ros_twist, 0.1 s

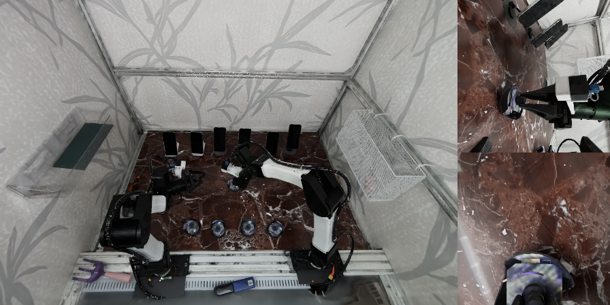R 341 2 49, 19 39 -90, 90 -44 0, 19. L 326 164 120, 48 -85 -22, -8 -29 95, 72. Camera -122 76 854, 63 -5 -78, -4 -100 3

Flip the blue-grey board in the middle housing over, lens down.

right_twist: {linear: {x: 0.012, y: -0.009, z: 0.070}, angular: {x: 0.21, y: 0.11, z: -0.12}}
right_gripper: {position: 0.005}
left_twist: {linear: {x: 0.000, y: 0.000, z: 0.000}, angular: {x: 0.00, y: 0.00, z: 0.00}}
left_gripper: {position: 0.072}
